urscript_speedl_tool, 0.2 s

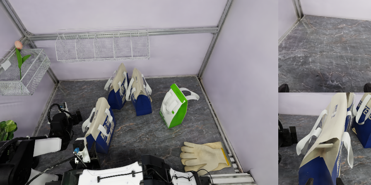R -218 607 219, -8 29 95, 100 -1 9, 26. L -426 725 455, -28 36 89, 96 3 29, 95. Camera 824, -1 77 64, 100 2 0

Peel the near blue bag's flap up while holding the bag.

speedl(in_tool([0.003, 0.016, 0.061, 0.01, -0.02, -0.01]), a=5) # right
rq_move(169) # right
speedl(in_tool([0.000, 0.000, 0.000, 0.00, 0.00, 0.00]), a=5) # left
rq_move(0) # left
